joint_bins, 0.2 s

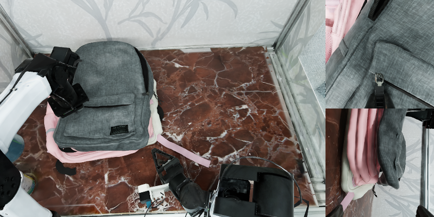R joints 72 109 14 87 37 -86, 199 -6 100, 81 57 -13, 10 8 99, 84. L joints -10 103 88 -67 -7 -43, 360 259 145, 14 9 -99, 54 -84 0, 8. Camera -7 -26 789, 48 0 -87, -4 -100 -2

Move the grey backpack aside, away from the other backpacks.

126 129 131 126 126 128 231 127 128 128 126 126 127 8
